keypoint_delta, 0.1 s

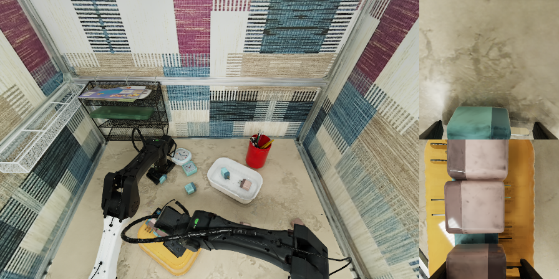R -104 722 217, -33 91 23, 55 -1 84, 60. L -226 823 522, -12 99 6, 54 2 84, 85. Camera 840, 1 73 69, 100 -1 0

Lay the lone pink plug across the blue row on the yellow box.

R499500500520498535476499467 L501500501498499497502500505
